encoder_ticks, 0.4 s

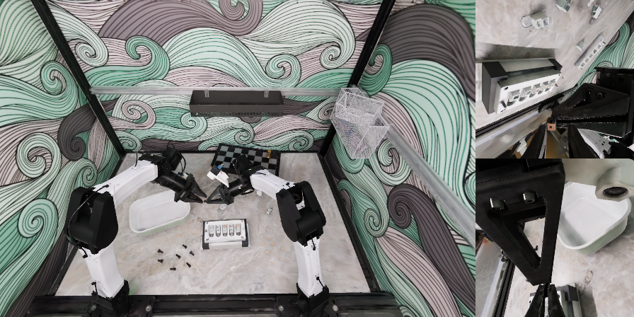R joints 27 119 87 -34 -68 -26, 325 36 155, -28 89 -35, 81 2 -59, 4. L joints -17 109 88 -61 50 -46, 327 65 169, -14 -76 -63, 46 -61 64, 22. Camera -123 -65 854, 69 -1 -72, 0 -100 1
2353,3405,3038,1658,1279,1756,4,1856,3290,3055,1357,2620,1530,22

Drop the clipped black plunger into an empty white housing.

2353,3405,3038,1658,1279,1756,0,1860,3296,3049,1356,2621,1541,22
